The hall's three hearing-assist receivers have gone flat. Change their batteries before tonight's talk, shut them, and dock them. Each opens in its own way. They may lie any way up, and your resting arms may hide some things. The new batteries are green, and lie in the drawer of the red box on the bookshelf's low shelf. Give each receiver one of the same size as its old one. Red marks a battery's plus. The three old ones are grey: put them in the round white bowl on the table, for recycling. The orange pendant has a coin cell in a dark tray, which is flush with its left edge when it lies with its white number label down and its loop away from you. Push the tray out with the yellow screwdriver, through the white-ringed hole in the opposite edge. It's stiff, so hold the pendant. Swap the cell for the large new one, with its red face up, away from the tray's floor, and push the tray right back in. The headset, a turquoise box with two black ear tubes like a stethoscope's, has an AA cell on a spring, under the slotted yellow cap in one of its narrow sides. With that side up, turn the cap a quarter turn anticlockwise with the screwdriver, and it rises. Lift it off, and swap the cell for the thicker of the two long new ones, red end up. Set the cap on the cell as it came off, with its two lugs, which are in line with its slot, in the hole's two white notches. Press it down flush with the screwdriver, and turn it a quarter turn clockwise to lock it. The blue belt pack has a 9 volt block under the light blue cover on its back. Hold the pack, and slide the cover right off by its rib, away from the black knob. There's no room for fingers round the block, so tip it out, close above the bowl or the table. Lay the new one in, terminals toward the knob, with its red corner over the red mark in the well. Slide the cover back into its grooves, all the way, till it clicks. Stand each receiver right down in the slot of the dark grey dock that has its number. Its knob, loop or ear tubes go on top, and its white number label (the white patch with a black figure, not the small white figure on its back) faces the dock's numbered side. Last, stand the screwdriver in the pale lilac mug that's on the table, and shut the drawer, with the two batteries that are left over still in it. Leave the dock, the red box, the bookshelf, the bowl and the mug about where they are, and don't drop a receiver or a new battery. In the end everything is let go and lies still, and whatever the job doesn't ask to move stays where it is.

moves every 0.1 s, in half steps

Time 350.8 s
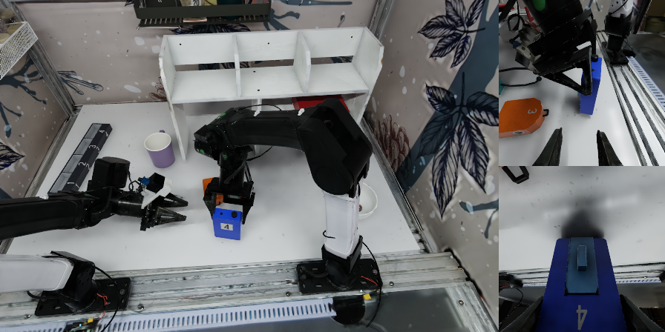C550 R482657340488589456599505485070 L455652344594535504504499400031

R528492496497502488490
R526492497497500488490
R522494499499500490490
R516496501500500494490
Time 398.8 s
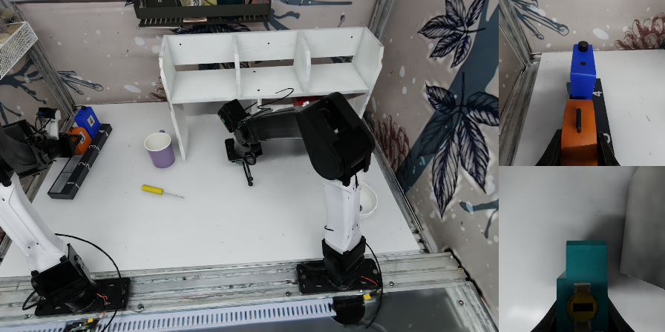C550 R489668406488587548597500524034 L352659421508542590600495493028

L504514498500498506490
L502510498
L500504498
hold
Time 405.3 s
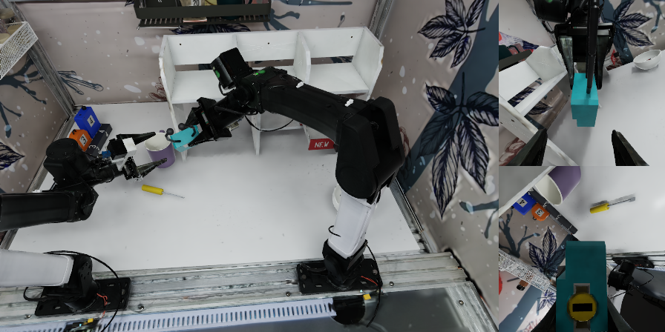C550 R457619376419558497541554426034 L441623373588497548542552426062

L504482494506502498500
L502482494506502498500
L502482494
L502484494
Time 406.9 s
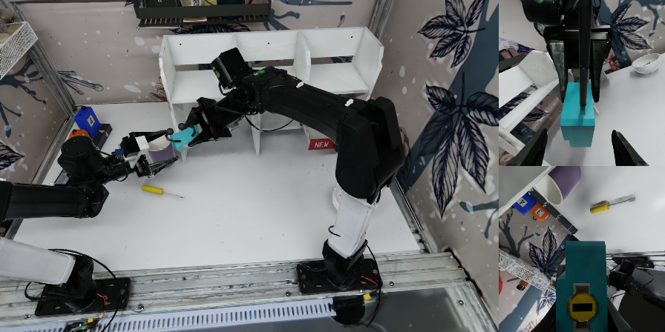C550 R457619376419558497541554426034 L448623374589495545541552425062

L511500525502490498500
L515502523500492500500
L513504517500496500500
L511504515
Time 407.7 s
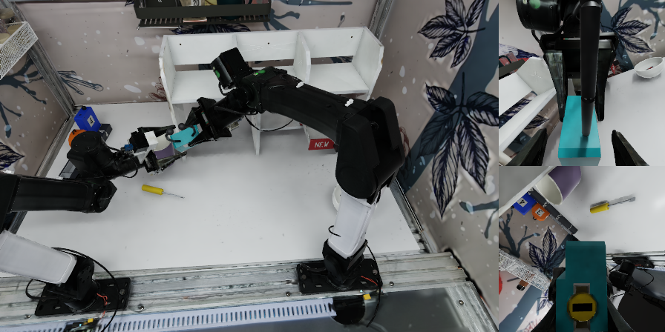C550 R457619376419558497541554426034 L453620376590493544540553426062

L502514508
L500514508498498502460
L500512506500498502460
L500510506500498502460
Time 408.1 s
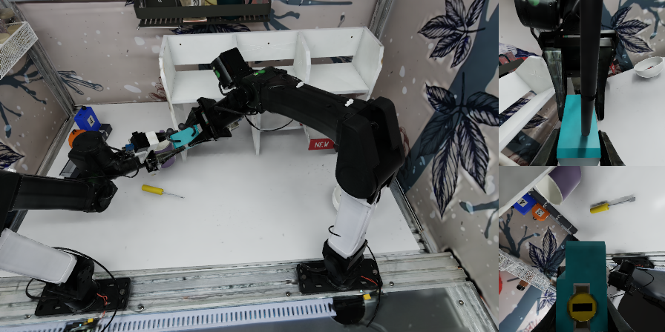C550 R457619376419558497541554426034 L453621376590494544540553425034

L500510506500498502467
L500510506500498502467
L500508504498498502467
L500508504
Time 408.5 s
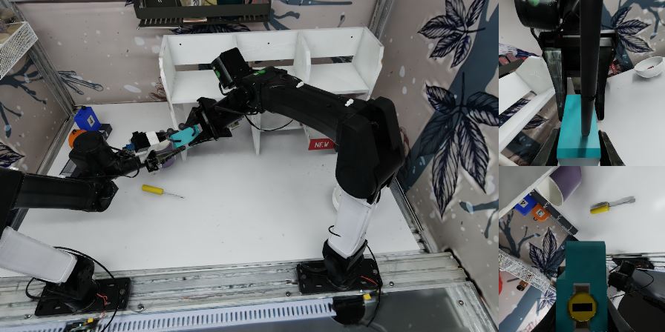C550 R457619377419558497541554427034 L453621377590493543540554426034

L498508502
L498508502
L500508502
L498508502
L498508502
L498508502
L498508502
L498508502
L498508502
L498508500
L500506500
L500506500
L498506500
L498506500
L500504500
hold
hold
L498504500
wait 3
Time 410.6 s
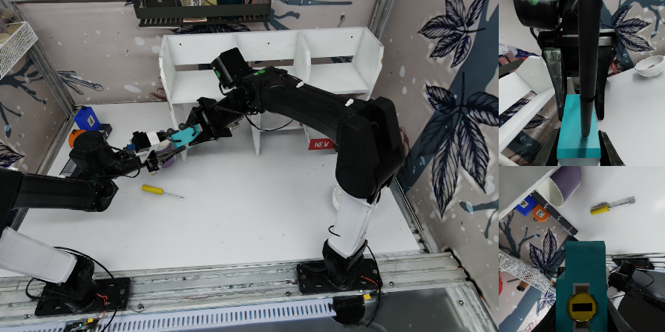C550 R457619377419558498541554426034 L454621377590494544540554426034

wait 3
R500498498500500502525
R500498498500500502525
R500498498500500502522
R504512504 L504472498512502497490
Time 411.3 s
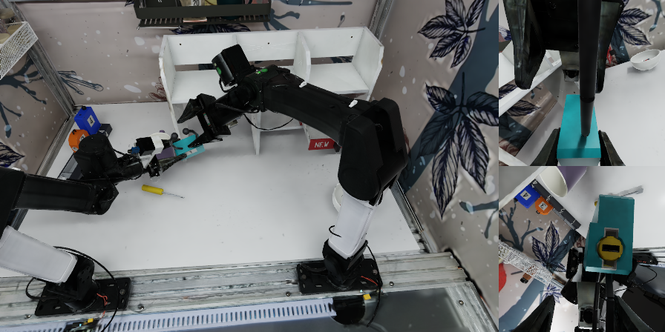C550 R456615376416554496539556427057 L453628377589502546540547421034

R506526506501504490500 L504450500522504493490
R506528506499504490500 L504450498522504493490
R506528508499504490500 L504450500522504493490
R506528506499504490500 L504454500520502493490
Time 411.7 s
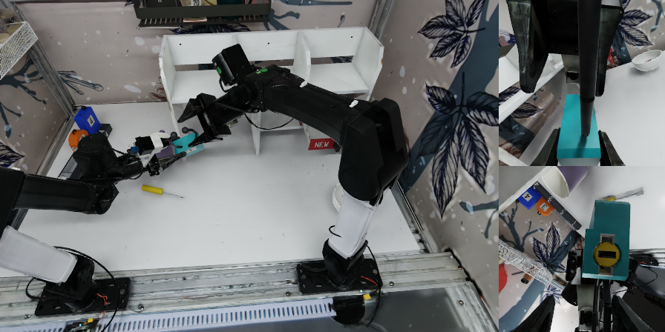C550 R457615376416555498539556427057 L453626377589499546540550423034

R522512503498502492500 L504462500516502495490
R540496502498500494500 L502478496510502497490
R550484501 L472496504498492498490
R554468497 L443512511490482497490
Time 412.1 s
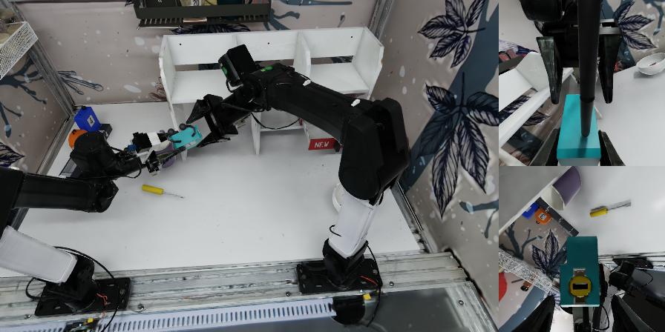C550 R462618378419559499540553425057 L452622378588494546542554427034

R545454488 L429518514486478497490
R533454482506492504500 L419534514478474495490
R527466479506492500500 L415542515474472495490
R521478483508492498500 L427542510474476495490
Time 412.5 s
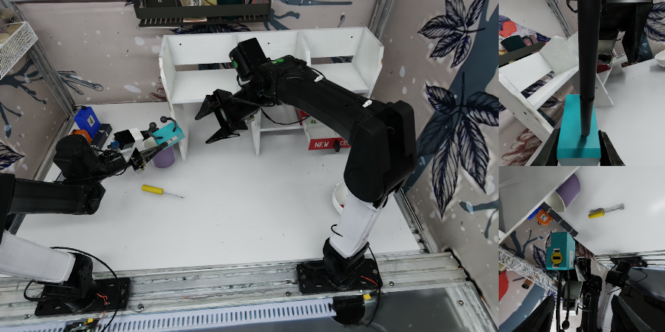C550 R467615378420560499541553426057 L439623382580495559553550432034

R539486486516494493500 L425540508474474495490
R561490489525494487500 L424544506472474492490
R567492490527496485500 L430548504472476492490
R575506488529494480500 L428554504470476490490
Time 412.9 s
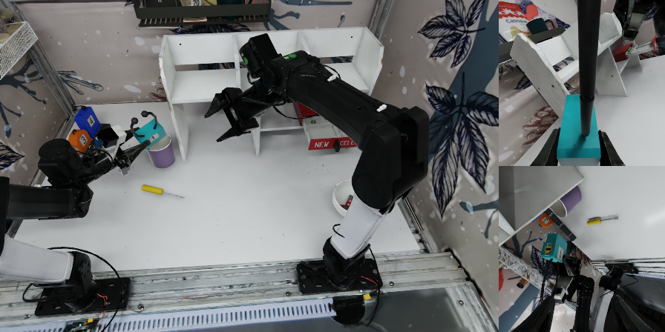C550 R474613378423564505544559433057 L426625385571496570564545438034

R577520486529494476500 L426556502468474490490
R569526488525494475500 L430554500470476490490
R573524488527494475479 L428556500471474488490
R575520490529494474479 L424556498471474486490
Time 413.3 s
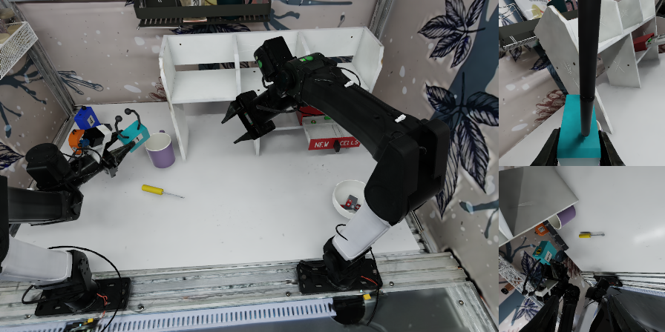C550 R485616377430571513552562441043 L414628386560499580574538445034

R571518492527494475488 L430556496471476486490
R575518492529494476500 L428560494471474484490
R577520492531494474500 L428564492471474482490
R571522492527494475500 L432564492471476482490
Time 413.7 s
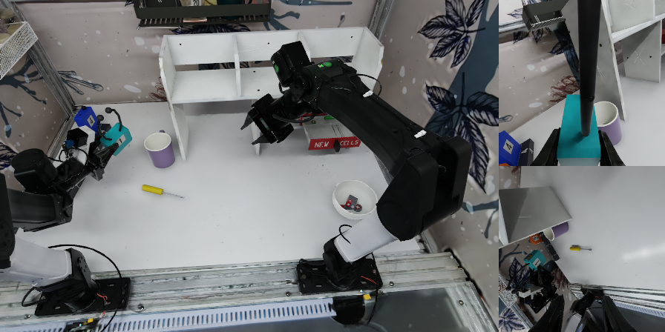C550 R496618376439575523560563451037 L401631387547502588583531455034

R571518492529494476500 L428566490471474480490
R574518494529494474500 L429564488473472481490
R568520494527494475500 L435564486473474481490
R570518496529494476500 L433568482475472479490
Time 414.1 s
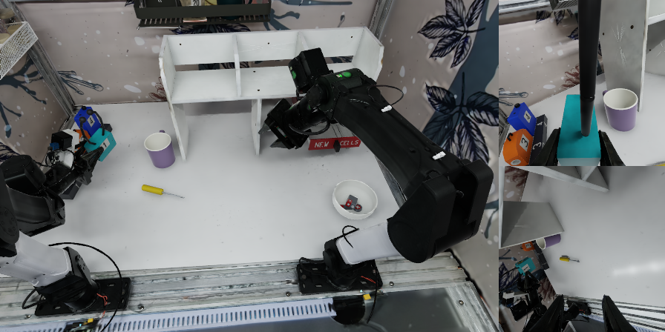C550 R507620375447578533567563460037 L390635387535506594591523465034

R570520496529492474500 L429570478475470477490
R564516497527492475500 L433568478477472477490
R566512502531492476500 L431562476481470479490
R570514502533492474500 L431556474483470479490
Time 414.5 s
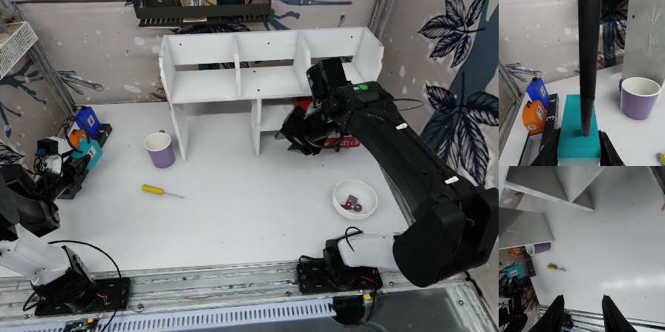C550 R518623374455579542575559469037 L378642385521511597597513477034

R562514501531492478500 L439552475485472481490
R566512504535492474500 L443550475485472481490
R572510506540490472500 L447550475487474483490
R558508507531492478500 L461544478489480485490
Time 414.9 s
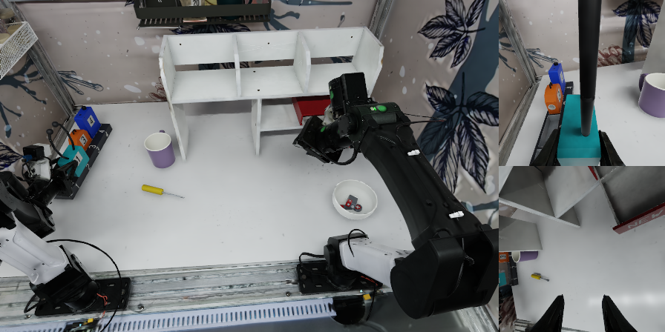C550 R530626373464577553581554477037 L368647382509514599599506490034

R562506507533490476500 L463546478487480485490
R566506510538488472500 L463544478489480483490
R552510507529490478500 L469540478489482485490
R554504505533486476500 L481534483491488487490
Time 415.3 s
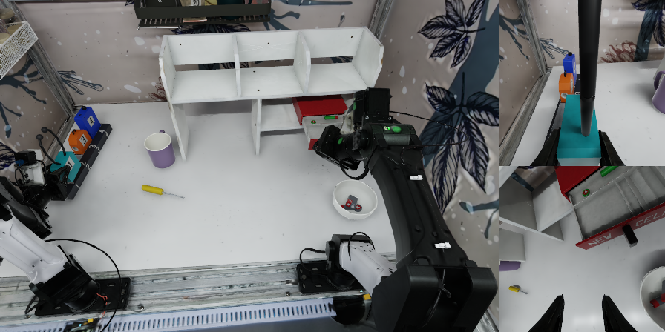C550 R541629373475573563588545483037 L362650381501516599600502498034

R556502509537484474500 L495524488492494492490
R548504509531486480500 L501522490492496492490
R544502508535484476500 L501522490494496492490
R541500514541478474500 L501522490494496492490
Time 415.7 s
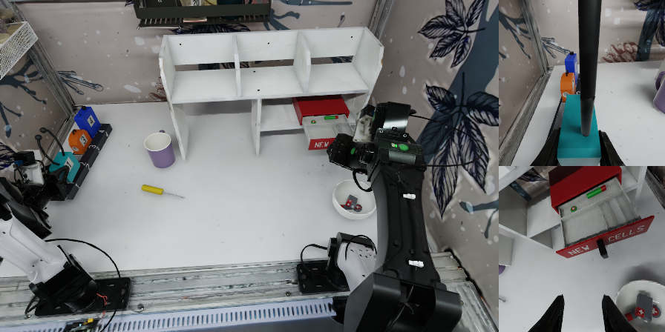C550 R550630373481567571592538488037 L362650381501516599600502499034

R547514517546480468500 L501522490494496494490
R539518522546480464500 L503522490494496494490
R510512533548476463500 L503518490494498496490
R498504538546476464500 L502512494
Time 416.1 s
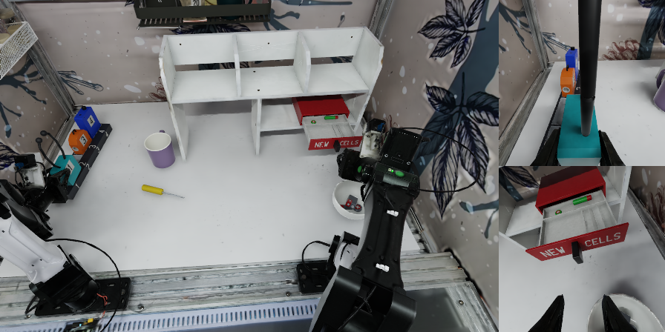C550 R559639373489557582597524497037 L362652380500518598600499501034

R496498538542482470500 L502506498
R494488536537484474500 L502504498
R492490530533488478500 L502504498
R495488526529490482500 L504504498
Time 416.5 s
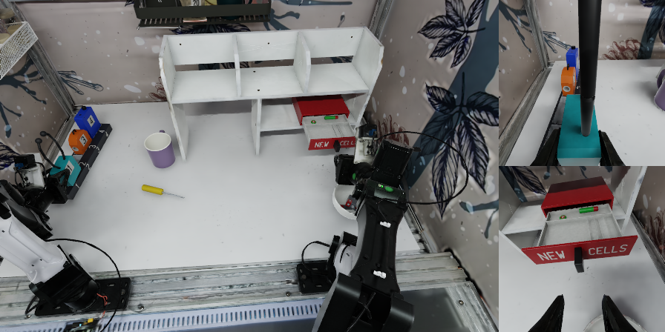C550 R558641377489547588599512506037 L361653379499519598600499501034

R495490522527492483500
R499492522523494483500
R497496520523494483500
R497492516519496487500 L500496502
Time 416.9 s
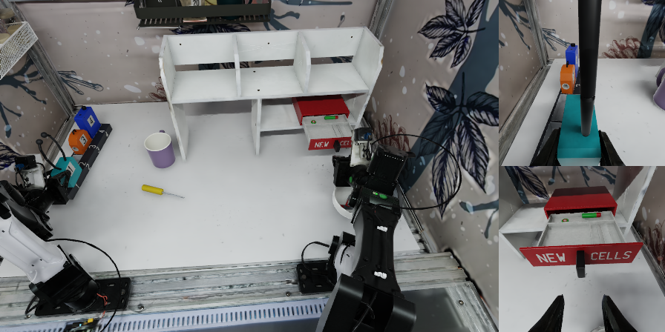C550 R558643379490541591599506509037 L362653379500520598600497501034

R497488512515498491500 L500494502
R497482510512498493500 L500494502
R498486508510498495500 L500494502
R498490506508498496500 L500496502
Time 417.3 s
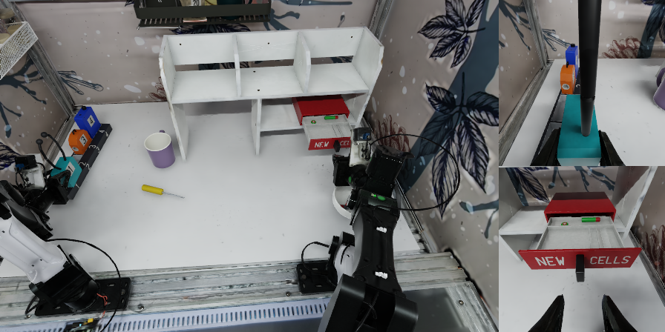C550 R558642380491538592600503509037 L362653379500520598600498501034

R496492506506498496500
R496494504506498498500
R498496502
hold
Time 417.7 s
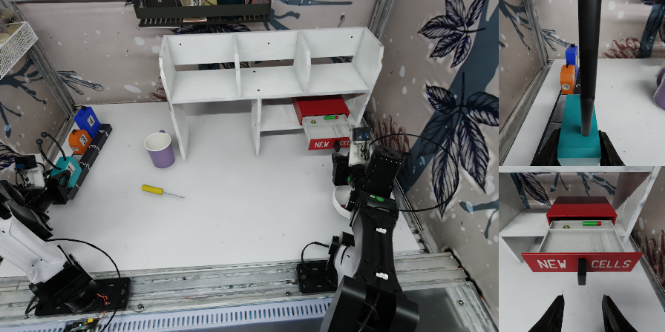C550 R558641380491535593600501509037 L362653379500520598600498501034

hold
hold
hold
hold
hold
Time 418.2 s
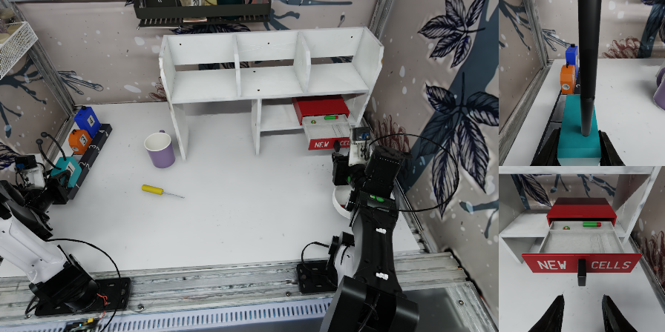C550 R558641380491535593600501510037 L362653379500520598600498501034

hold
hold
hold
hold
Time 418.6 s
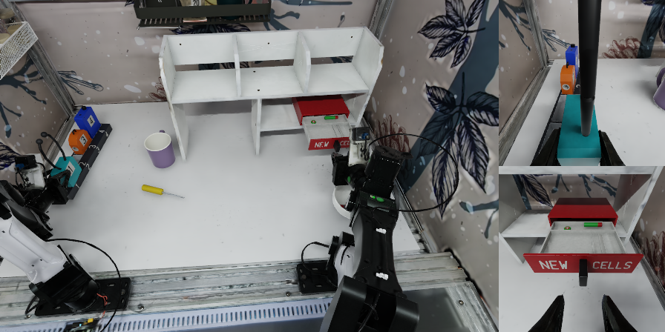C550 R558641380490535593599501510037 L362653379499520598600498501034

hold
hold
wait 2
L492502500502504498490
L486504501502508496490
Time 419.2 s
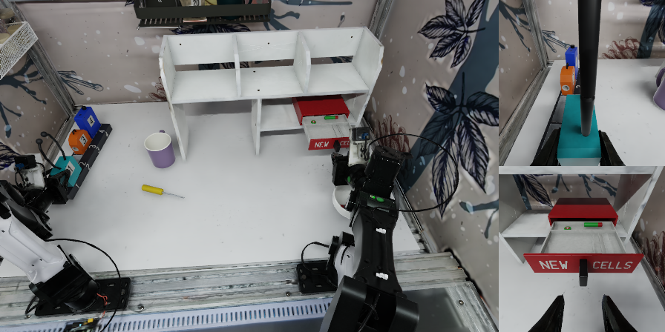C550 R557641380490535593599501510037 L362653379500519598600499500034

L478508501502512494490
L476508499502512494490
L476508499502514494490
L478512497500512494490
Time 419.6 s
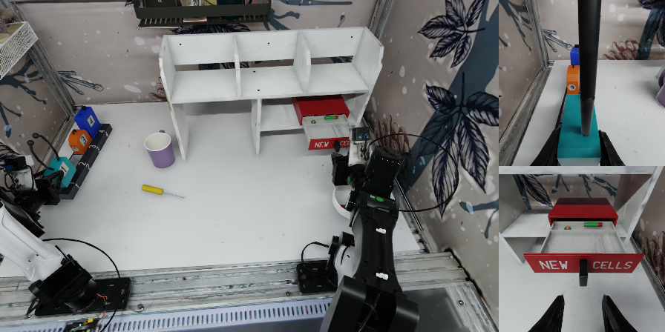C550 R557641380490535593599501510037 L356654380503518598600496497034

L478512499500510494490
L478516497500508494490
L484520497498506494490
L486518495498504494490
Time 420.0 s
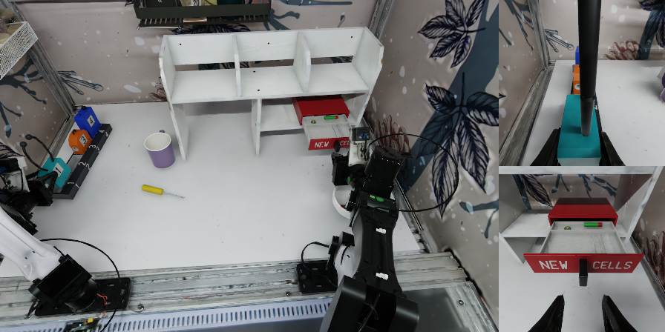C550 R558641380490535593599501510037 L351655380506517598600495495034

L490514497498504496490
L492512498498504496490
L492514498
L494516496
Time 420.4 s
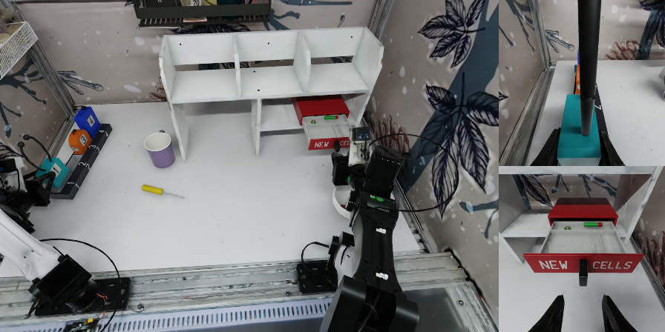C550 R558641380490535593599501510037 L349656380507516598600495494034

L496518496
L496518496498502498490
L498518496
L498516496
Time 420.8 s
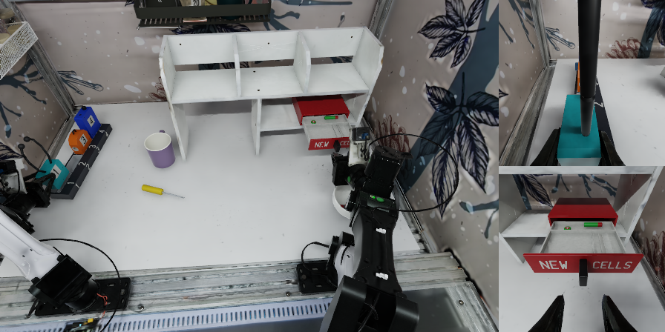C550 R558641380490535593599501510037 L348658380507517598600495494034

L500516496500502500490
L500514496
L502518496500502502490
L506520496
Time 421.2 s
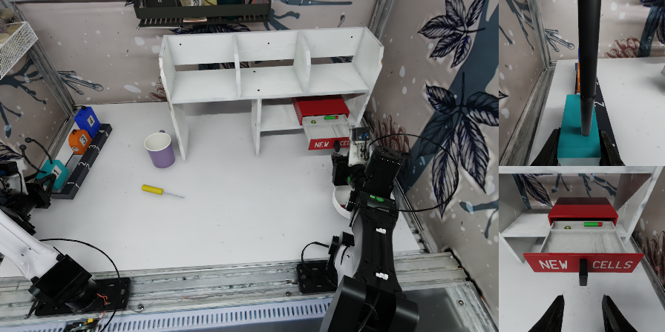C550 R558641380490535593599501510037 L348658381508515599600498493034

L506526496
L508532494494500494490
L508532494492500492490
L508532494491500489490
